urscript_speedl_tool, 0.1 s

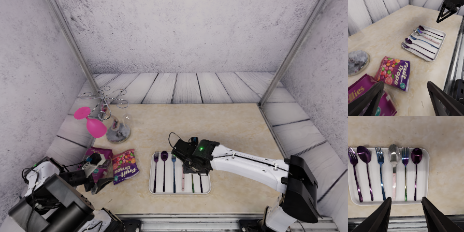R 89 675 286, 3 96 29, 100 -3 0, 60. L -293 649 257, 67 57 47, 57 0 -82, 84. Camera 800, 0 75 66, 100 1 0

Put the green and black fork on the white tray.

speedl(in_tool([0.001, -0.004, -0.005, 0.00, 0.00, 0.00]), a=5) # right
rq_move(93) # right
speedl(in_tool([0.000, 0.000, 0.000, 0.00, 0.00, 0.00]), a=5) # left
rq_move(26) # left
